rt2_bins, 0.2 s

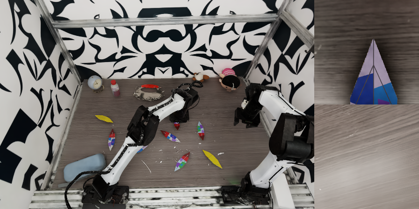R 311 -345 99, -1 1 -100, -27 -96 0, 57. L 375 -29 23, 12 5 -99, 1 -100 -5, 32. Camera -148 70 882, 60 1 -80, 1 -100 -1

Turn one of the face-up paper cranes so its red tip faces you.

0 128 128 128 129 128 193 102 127 128 120 129 128 127 184
